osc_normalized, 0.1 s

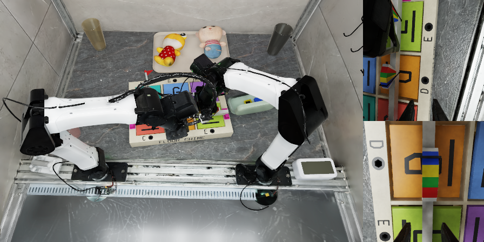R 224 -61 103, -3 26 -96, 99 15 1, 35. L 128 -2 160, 27 -32 -91, -96 -20 -22, 18. Camera -197 -1 840, 45 1 -89, 2 -100 1

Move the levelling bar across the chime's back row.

[-0.002, 0.010, -0.045, 0.000, 0.000, 0.000, 0.26, 0.000, 0.000, 0.000, 0.000, 0.000, 0.000, 0.63]
